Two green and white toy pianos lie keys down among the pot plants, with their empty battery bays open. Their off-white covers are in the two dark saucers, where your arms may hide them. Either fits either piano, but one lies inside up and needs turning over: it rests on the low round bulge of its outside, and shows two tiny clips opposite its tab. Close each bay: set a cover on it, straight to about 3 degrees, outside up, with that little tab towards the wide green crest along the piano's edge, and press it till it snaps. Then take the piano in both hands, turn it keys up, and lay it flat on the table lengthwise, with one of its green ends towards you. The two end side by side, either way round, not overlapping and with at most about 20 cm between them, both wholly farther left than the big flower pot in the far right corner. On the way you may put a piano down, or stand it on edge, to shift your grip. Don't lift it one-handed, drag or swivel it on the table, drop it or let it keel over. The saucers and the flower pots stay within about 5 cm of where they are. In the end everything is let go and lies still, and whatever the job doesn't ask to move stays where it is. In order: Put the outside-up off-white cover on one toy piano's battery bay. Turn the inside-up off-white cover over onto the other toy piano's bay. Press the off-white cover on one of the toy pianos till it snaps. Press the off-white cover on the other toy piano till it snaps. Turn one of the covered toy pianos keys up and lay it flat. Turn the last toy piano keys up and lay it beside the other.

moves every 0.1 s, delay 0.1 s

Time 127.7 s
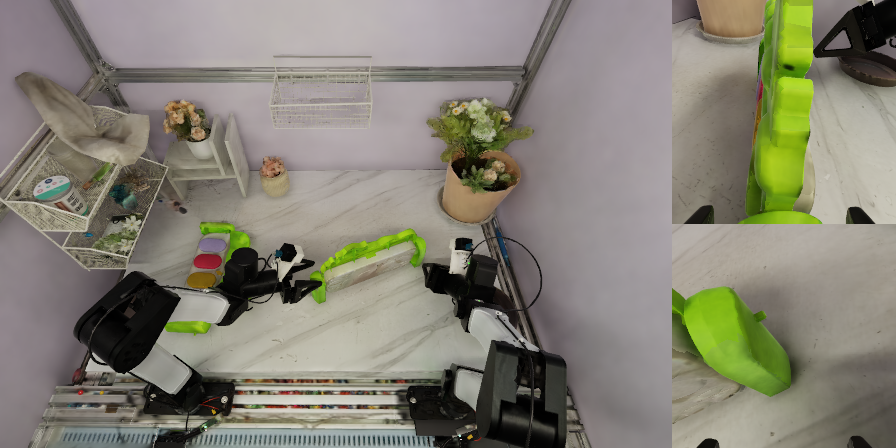C554 R567704364478561576594535499060 L488694353592523531534490407060

R483467476460528519500 L506460516520497492500
R483462483463531514500 L505462516518497492500
R483460489465533510500 L504466515515497493500
R482460496468535505500 L503472511512497494500
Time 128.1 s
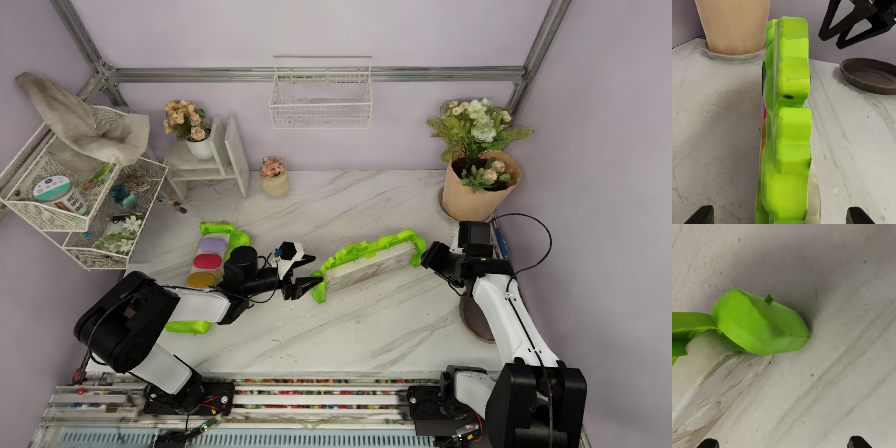C554 R562691360485583553582541459060 L489690355593518533534497406060

R483460500470537501500 L501480507509498495500
R482464506473538496500 L500487503506499496500
R483467510475540492500 L500490501504499497500
R476478527484535491500 L500495501
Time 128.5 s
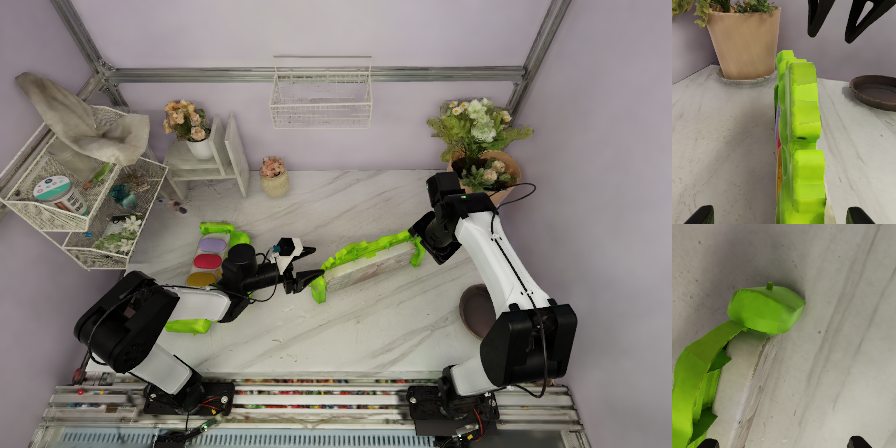C554 R554678366502597523558518421060 L490684357593511536536504407060

R471487542492529491500
R479503530495520493500
R489515515496514494500 L500502499
R498510498497508496500 L500502499
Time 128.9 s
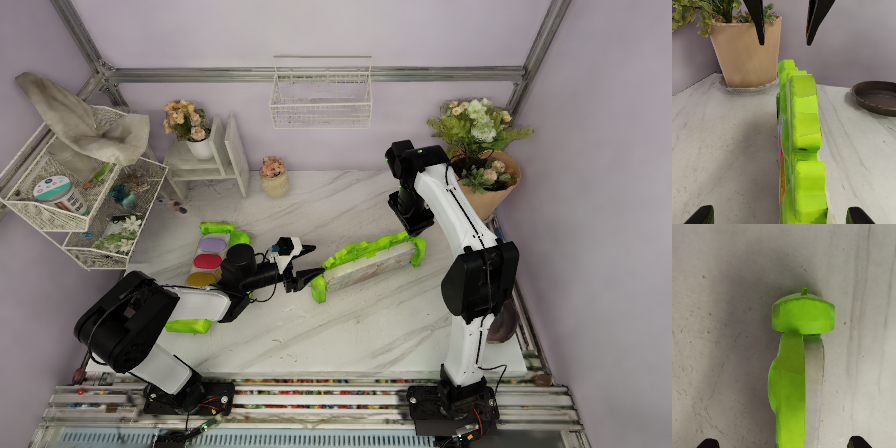C554 R547679378515598513540506409060 L490683357593509537536505407060

R498501499500503499500 L500502499
R495498502 L500503499
R493498503 L500502499
R493498504503498501500 L500502499
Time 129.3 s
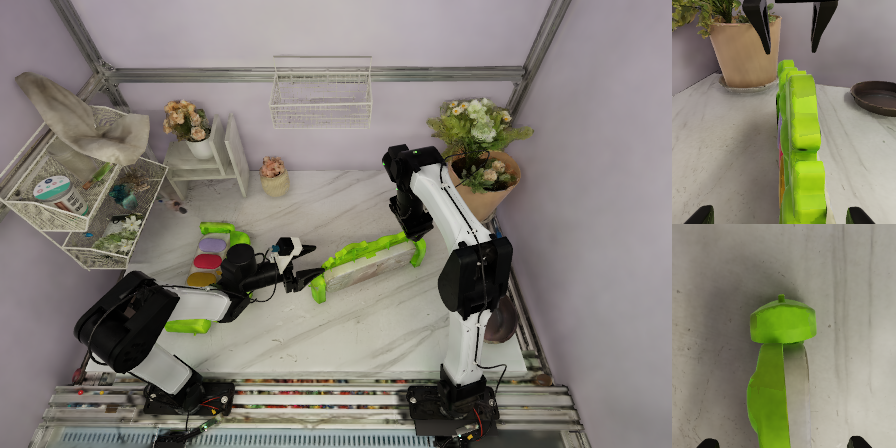C554 R548681376519598508534501406060 L490683357593509537536505407060

R493498504503498501500 L500502499
R493498504503498501500 L499502499
R494498504503498501500 L499502499
R496498504 L499502499
